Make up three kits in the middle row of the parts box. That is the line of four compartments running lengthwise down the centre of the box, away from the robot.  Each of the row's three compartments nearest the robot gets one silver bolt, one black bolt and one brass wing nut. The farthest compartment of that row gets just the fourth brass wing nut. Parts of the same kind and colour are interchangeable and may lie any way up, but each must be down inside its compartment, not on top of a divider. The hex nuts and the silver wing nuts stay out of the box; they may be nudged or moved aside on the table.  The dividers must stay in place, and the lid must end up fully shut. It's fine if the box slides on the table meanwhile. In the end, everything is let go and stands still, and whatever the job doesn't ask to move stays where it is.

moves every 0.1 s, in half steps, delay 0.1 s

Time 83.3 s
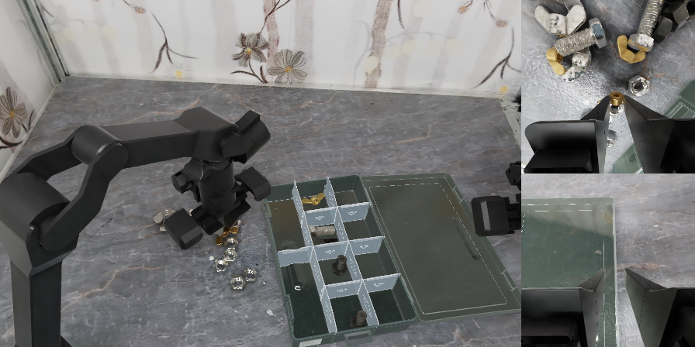C550 R610659361481585550598514515022 L489666358501600501578499563013

L500474500
L500472500
L500470502
L502468502
L500470500
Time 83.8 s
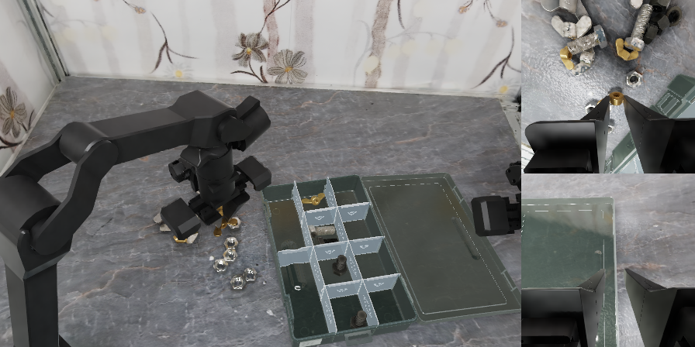C550 R610659361481585550598514515022 L489659358501600501578499563013

L498470500
L498480500
L500490502
hold
hold
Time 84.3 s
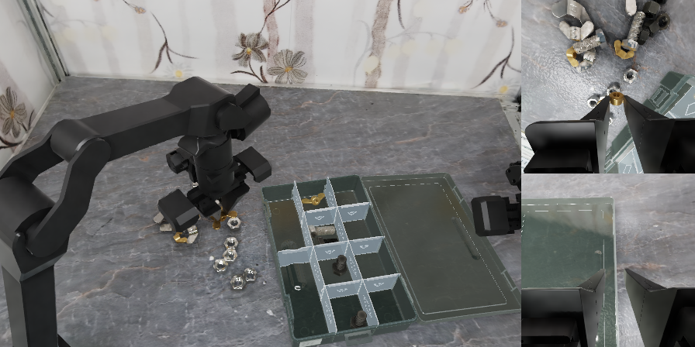C550 R610659361481585550598514515022 L489654359501600501578498563013

hold
L506500501500504500500
L518496504502514498500
L537494507506528497500
L553494509508544495500
L567494512512556495500
